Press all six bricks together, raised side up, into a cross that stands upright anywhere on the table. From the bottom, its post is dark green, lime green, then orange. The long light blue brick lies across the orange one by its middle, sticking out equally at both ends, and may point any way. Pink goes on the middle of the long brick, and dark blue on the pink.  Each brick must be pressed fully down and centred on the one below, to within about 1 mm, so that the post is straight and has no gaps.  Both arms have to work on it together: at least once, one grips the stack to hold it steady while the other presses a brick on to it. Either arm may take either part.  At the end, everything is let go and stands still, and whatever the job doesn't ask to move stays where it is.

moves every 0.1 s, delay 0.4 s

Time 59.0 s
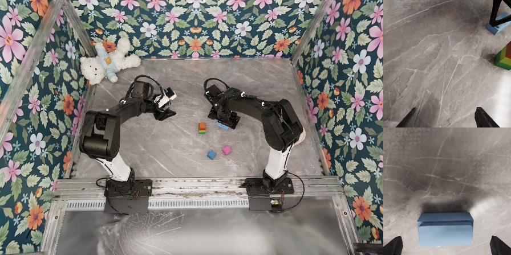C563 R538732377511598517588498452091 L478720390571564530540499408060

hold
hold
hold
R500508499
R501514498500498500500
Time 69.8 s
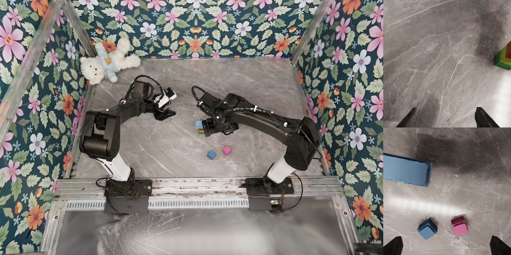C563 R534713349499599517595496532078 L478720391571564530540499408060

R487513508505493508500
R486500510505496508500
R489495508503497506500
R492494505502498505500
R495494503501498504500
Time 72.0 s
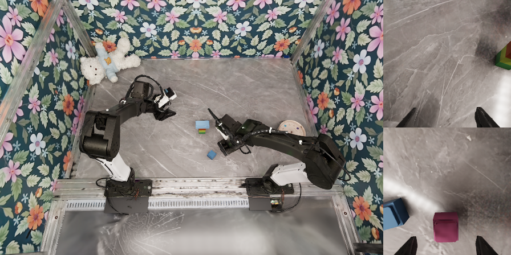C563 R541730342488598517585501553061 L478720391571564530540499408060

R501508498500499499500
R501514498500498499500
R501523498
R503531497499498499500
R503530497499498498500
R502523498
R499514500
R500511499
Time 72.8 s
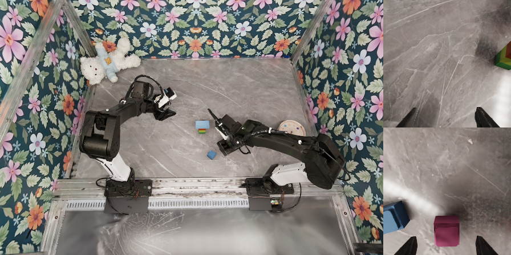C563 R540733342488598518584501553061 L478720391571564530540499408060

R502510498
R504510496
R505511496
R505511495
R505509496
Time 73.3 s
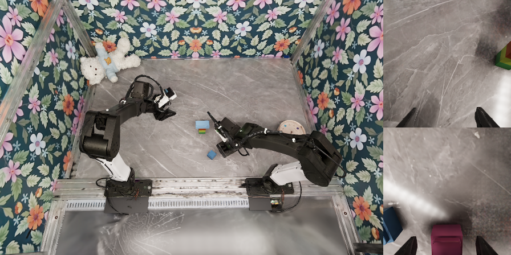C563 R540736343487597518584501554061 L478720391571564530540499408060

R502505498
hold
hold
hold
hold
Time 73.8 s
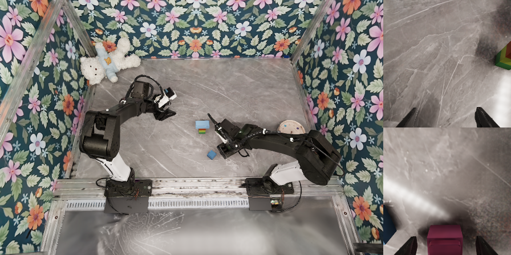C563 R541738341489598517584500555061 L478720391571564530540499408060

hold
R501500500500500500460
R501500500500500500460
R501500500500500500460
R501500500500500500470
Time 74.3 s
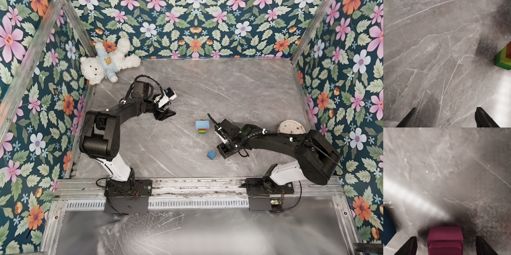C563 R541738342488598517584500555061 L478720391571564530540499408060

R501500500500500500470
R501500500500500500470
R501491499
R500482499
R496460502500496500490
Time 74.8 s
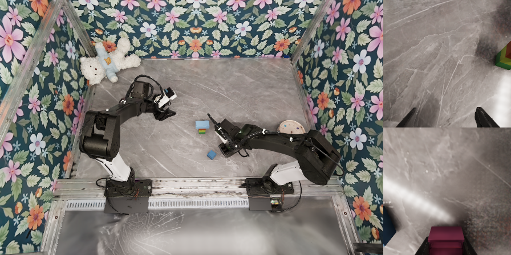C563 R541738342488598517584500555030 L478720391571564530540499408060

R490439508501493501490
R472424523501477502490
R463423529500463500490
R455440534498449497490
R452457533496441495490
R454476529495439495490
R455485527496439496490
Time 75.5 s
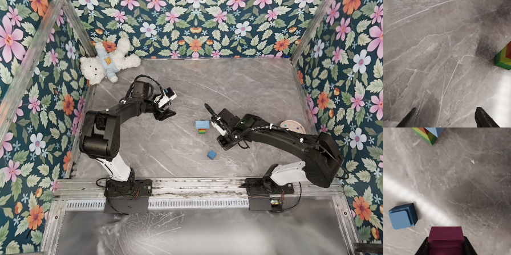C563 R533717349483597519574500567030 L478720391571564530540499408060

R467503516496451498490
R477517507496462499490
R491522498496476500490
R495518497497486501490
R497509497498493502490
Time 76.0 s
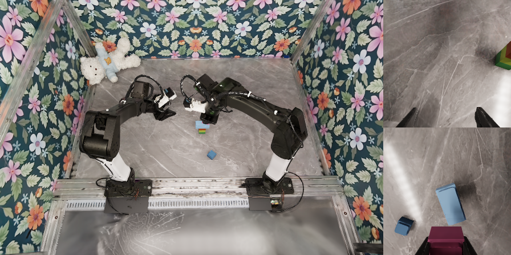C563 R515707366480598507522498598030 L478720391571564530540499408060

R497504498498497502490
R496501499498499503490
R496500498498499503490
R497500498498500502490
R497500497497500502490
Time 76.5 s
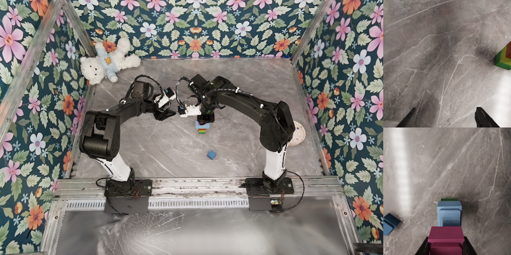C563 R513713367482598500496500600030 L478720391571564530540499408060

R498499498
R498499499
hold
hold
hold
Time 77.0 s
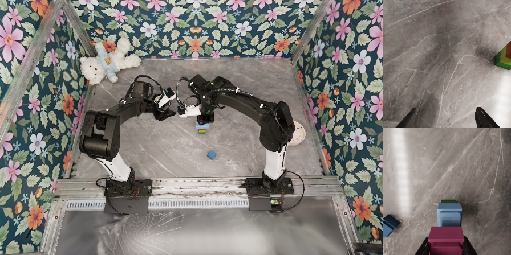C563 R512714366480598498495501600030 L478720391571564530540499408060

hold
R501502503
R504507504501500502490
R505510504
R506512502
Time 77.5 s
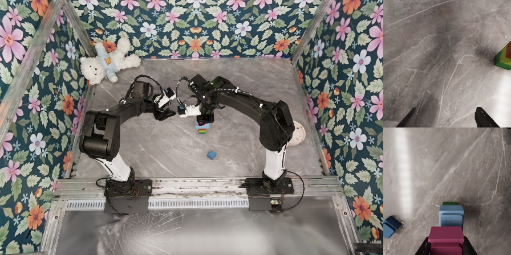C563 R512714366480598497495502600030 L478720391571564530540499408060

R503507501
R500503500
hold
R501502499
R502502499
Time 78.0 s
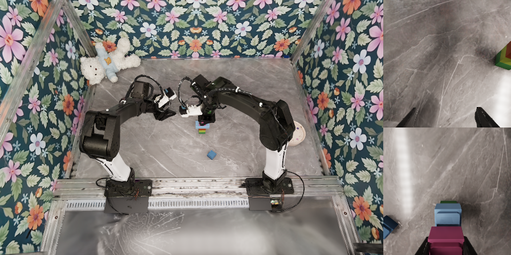C563 R513717368479598497496503600030 L478720391571564530540499408060

R502502498
R502501498
hold
R500497500
R500497500
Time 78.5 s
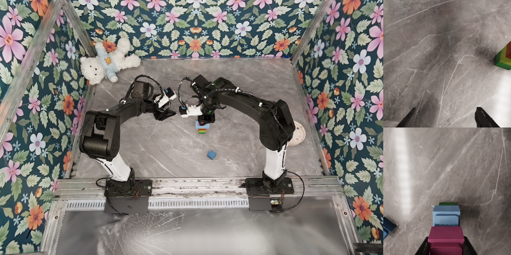C563 R513717368479598497495502600031 L478720391571564530540499408060

R500497500
R500497500
R500497500
R499493499
R497489498501501500490
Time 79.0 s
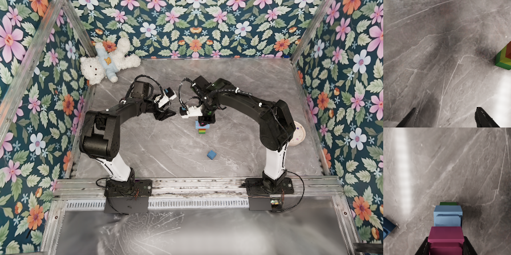C563 R513718367479598497495502600031 L478720391571564530540499408060

R497490498
R496491499
R498493502
R500494503
R501497504
R502500504
R501500503
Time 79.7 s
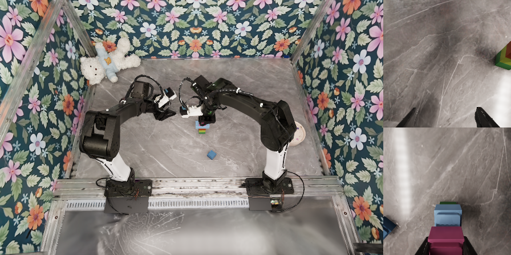C563 R513717367478598498495502600031 L478720391571564530540499408060

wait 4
R502500502
R502500501
R501501501
hold
R500502501
R501503500
R501504500
R501505500
R500505501
R500507501
R500510501
R501509500
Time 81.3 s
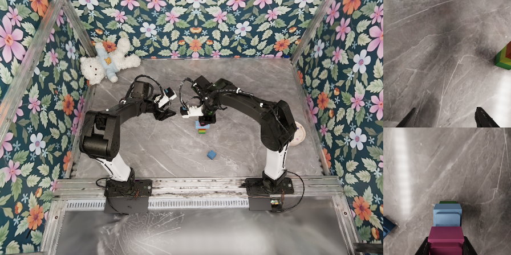C563 R514718367478598497496502600031 L478720391571564530540499408060

R501509500
R501508500
R501509500
R501509500
R501508500
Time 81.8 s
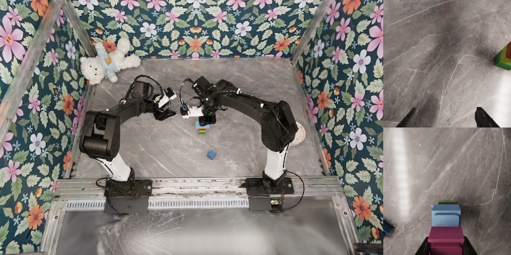C563 R514718368477597499496500600031 L478720391571564530540499408060

R500508500
R501506500
R501505500
R501505500
R501505500
R501504500
R500504500
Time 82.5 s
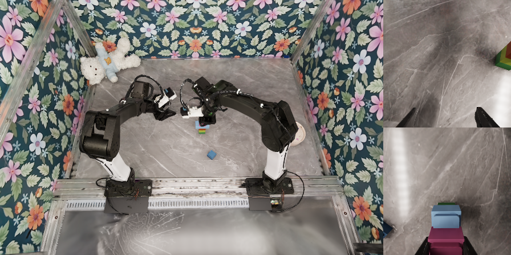C563 R514719368477597499496500600031 L478720391571564530540499408060

R500503500
R501503500
R501503500
R501503500
R500503500
R500503500
R500503500
R501503500
R501499500499500499531
R501494499499500499531
R501482499499500499527
R499463500
R497446502502500503500 L503496495502503496516
R498440501502500503500 L507492490503505493516
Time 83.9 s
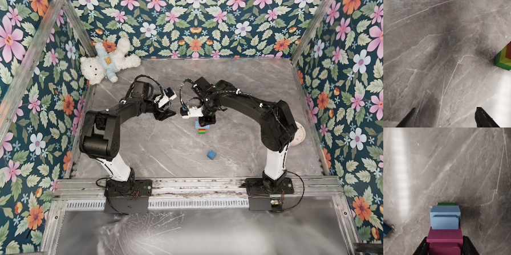C563 R514721368479598498496501600059 L478720391571564530540499408060

R501450496 L516491476506513483509
R504461493 L524489464509519473500
R506470488498502500500 L529487460511522467500
R507473486499504500500 L532483462513523465500
R510478476500514501500 L531483471512521468500
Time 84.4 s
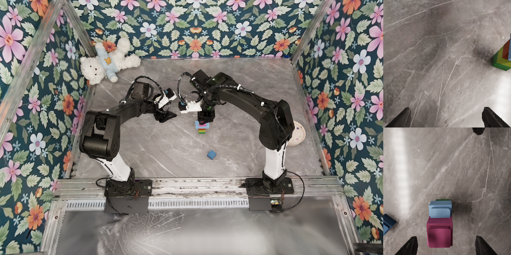C563 R512710370478598499496500600060 L479721389574561528538497407075

R513480467501523502500 L528488475510519472500
R516489453502532503500 L525491480509516478500
R514493449505538505500 L521493484508513482500
R512505453506542506500 L520500490508509487500
R510513458507544506500 L520508493507506491500
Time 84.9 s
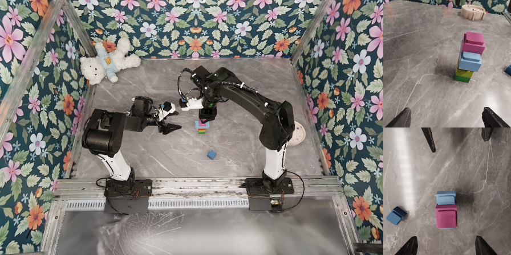C563 R516706364483599497506504600060 L489723374595528512514492401076

R507524466507542507500 L517509495506503494500
R504531472507540508500 L514505497506502496500
R499530486507531509500 L508498500506500497500
R492527498507522510500 L505496502505499498500
R486513508508514512500 L503498502503499499500
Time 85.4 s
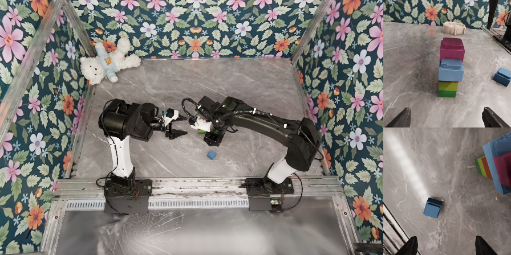C563 R524714342489599503542502591060 L496728371599514502503494400076

R484505510507508511500 L503500501
R484496509506505510500 L503501500
R486492507505503508500 L502502500
R490491505504502506500 L502502501
R493491503503501505500
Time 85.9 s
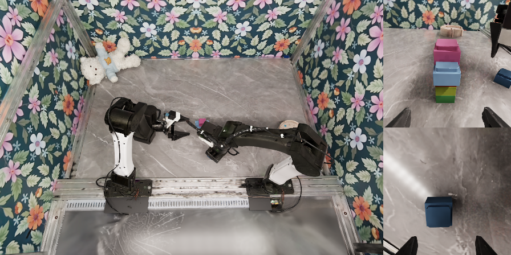C563 R528730334492599509566499575060 L498728370599511501502498400076

R494492502503500504500
R494492502503500504500
R495492502503500504500
R497492502502500503500
R498493501502500503500
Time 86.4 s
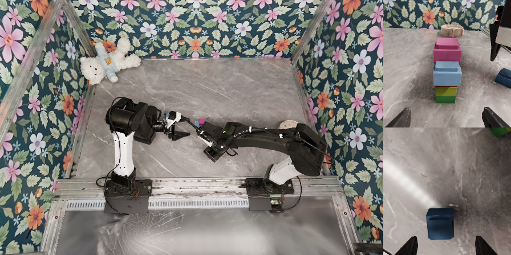C563 R526731336488599512569500573060 L499728370599511502502498400076

R499495501
R499498500
hold
hold
hold
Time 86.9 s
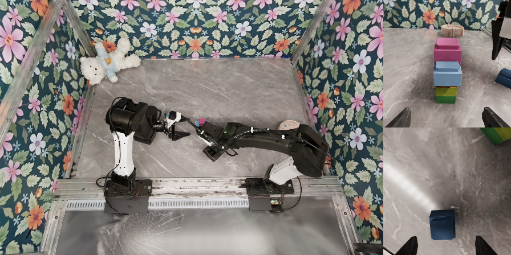C563 R524730336485598514569500573060 L499728370599511502502498400076

R499508499499498499500 L511502500500499500500
R497514498499496499500 L522504500
R497522498499496499500 L530504501
R497529498499496499500 L531502503
R497525499499496500500 L523500506501496500500
R496518500500497500500 L517501506500496500500
R494509501500497501500 L509501506500496500500
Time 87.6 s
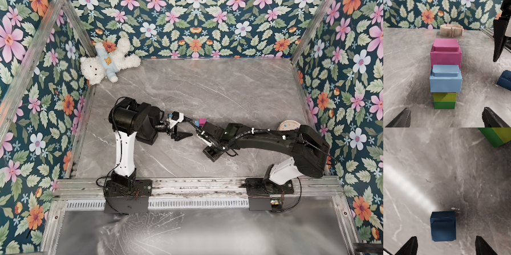C563 R524731336484598514568500573060 L503729369599511501501498400076

R494506501 L506501505500497500500
R497505500 L503500504
R499506499 L501499503
R500505498499498499500 L500500502
R500505498499498499500
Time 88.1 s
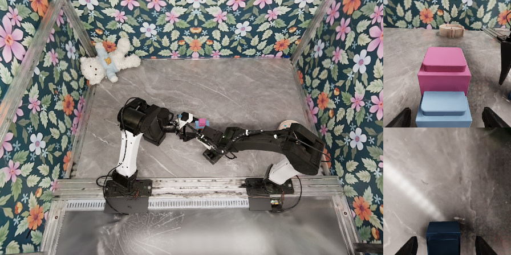C563 R524737336484598514567500574060 L512730370599512502502498400076

R501505498
R500503498
R500502498
hold
hold
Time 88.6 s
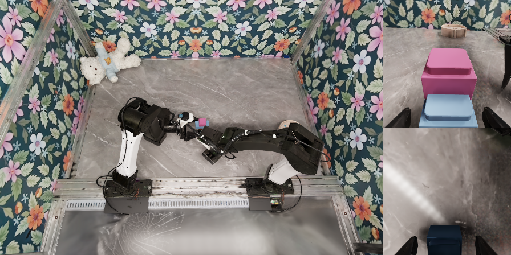C563 R523738336484598514566500575060 L513730371599512503503498400076

R500500499499500500460 L499500500500500499500
R500500500499500500460 L497500500500500498500
R500500500500500500460 L496500500500500497500
R500500500500500500470 L496498499500500496500
R500500500500500500470 L497497499500501497500
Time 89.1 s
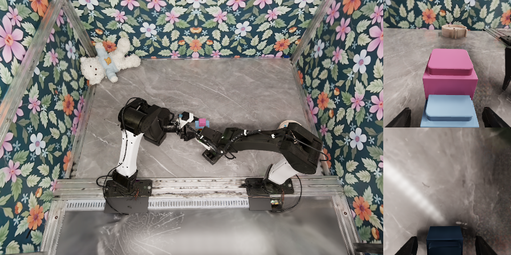C563 R523739336484598514566500575051 L513730371599512503503499400076

R500500500500500500470 L497496499
R500490500 L497497499
R500481500 L497498500
R506460507500503500490 L497498500
R509440515501507501490 L497499500
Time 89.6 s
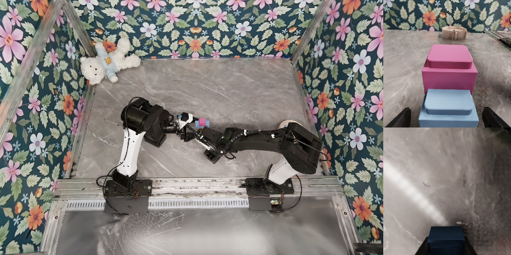C563 R523739336484598514566500575030 L512731370600509503504498400076

R518428537501519502490
R529429554501529500490
R522439563498540498490
R508447564497547497490
R483463553496546496490
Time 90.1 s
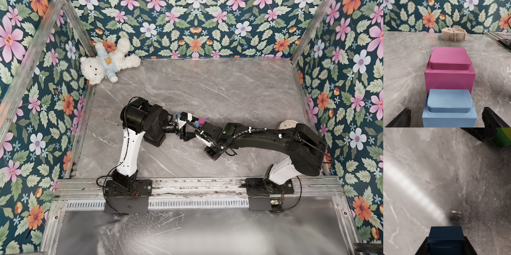C563 R524728338484598514568501573030 L512730371600508503503498400076

R471475541496543496490
R475491524497535496490
R482502513498528496490
R497509504499519496490 L500500500500499500460
R504510502500513496490 L500500500500499500460
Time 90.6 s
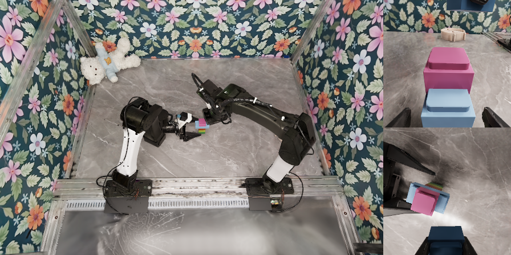C563 R520706366489597521594503533030 L512730370600508502503498400076

R506504503502508497490 L500500500500499500460
R506502503502506497490 L500500500500499500463
R505501502502504498490 L500500500500499500469
R505501502502503498490 L500500500500500500470
R505501502502503497490 L501499500500500500470
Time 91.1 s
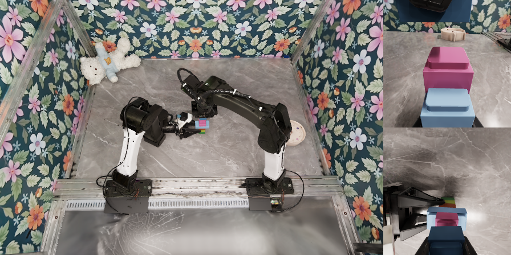C563 R512708371497598519600502508030 L512730370600508502503498400031

R504500503502503498490 L501499500
R503499503502502498490
R502499502
R502499501
hold
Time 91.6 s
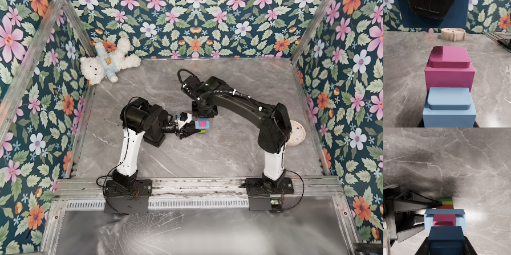C563 R512708371498598519600501505030 L512730370600508503503498400031

hold
hold
hold
R499502496
R498504493500498500490
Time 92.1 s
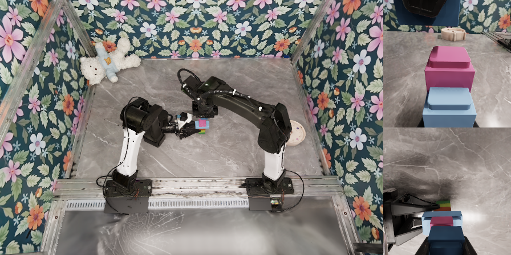C563 R513708372500598521600500504030 L512730370600508503503498400030

R498507492
R499508493
R498506496
R497505499502500503490
R497503499502501503490
R498499500502501503490
R498496501502500503490
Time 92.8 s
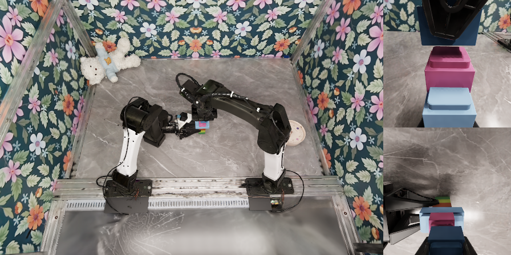C563 R513711369501598519600497506030 L512730370600508503503498400030

R499496500
R500496500
R500496500
R500496500
R500496500
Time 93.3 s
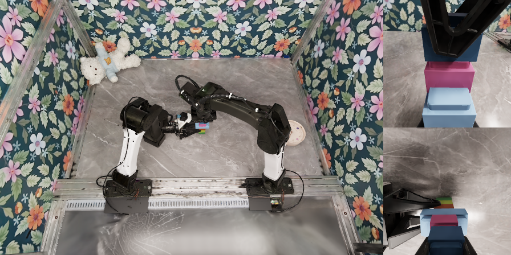C563 R512713369501598520600498506030 L512730370600508503503498400030

R500496500
R500496500
R500497500
hold
hold
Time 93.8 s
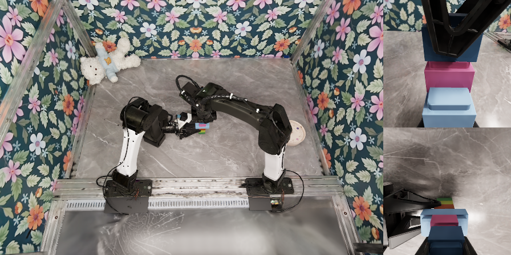C563 R512713369500598521600499506030 L512730370600508503503498400030

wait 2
R499501500
R499502500
R499502500
R499503499
R499504499
R499504499
R499505500
R499506500
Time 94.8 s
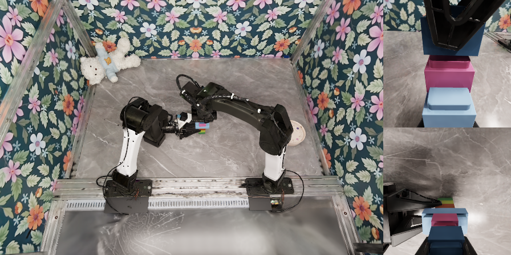C563 R512712369499598521600500506030 L512730370600508503503498400030

R499508500
R499510500
R499510500
R499510500
R499510500
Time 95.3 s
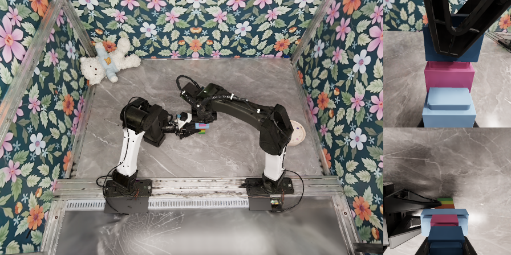C563 R512713369499598521600500506030 L512730370600508503503498400030

R499510499
R499510499
R499509499
R500509499498500498490
R501506499498500498490
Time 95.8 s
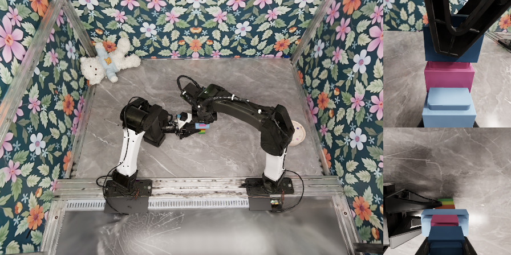C563 R512713369498597522600501506030 L512730370600508503503498400030

R501504499
R501504499
R501504499
R501504499
R501504499
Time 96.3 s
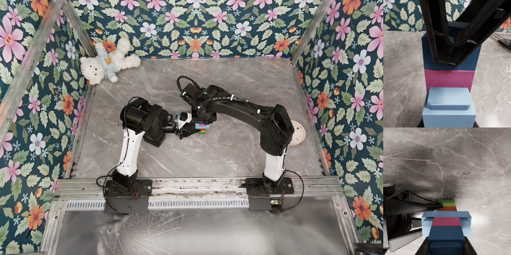C563 R512714369498597522600501506030 L512730370600508503503498400030

R501504499
R501504499
R501504499
R501504499
R501504499
R501501499498500498522 L500500500501500500540
R501498499498500498522 L500500500501500500540
R501488499499500498519 L500500500500500500540
R499471501 L499500500500500500509
R497454502503500504500 L498500500500500500505
R498449502503500504500 L497499499
R503455497 L488497499
R506461494 L478494499
R511469489 L467493498499500502500
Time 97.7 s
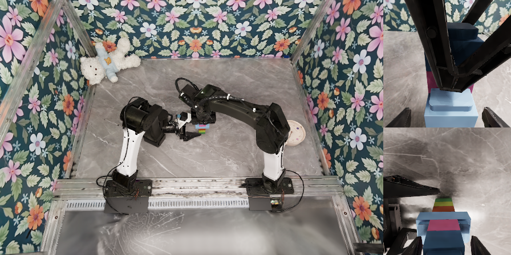C563 R511714369501598520600498506051 L512730371600508503503498400076

R514471487 L461493496499500504500
R517472484502500503500 L465496494498502504500
R519471481503500504500 L470501492496503504500
R515473484503500504500 L482509490494503504500
R508476490503500504500 L490513488493503504500
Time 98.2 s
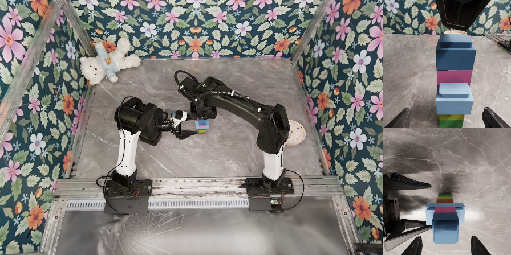C563 R512707368502598519600497506051 L504725372600507505505501400076

R504480495503500504500 L496513489493502503500
R503483496503501504500 L496512491494501502500
R503483496503501504500 L497510493495501502500
R502482497503501504500 L497509493495501501500
R502483498503501504500 L497508495496501501500
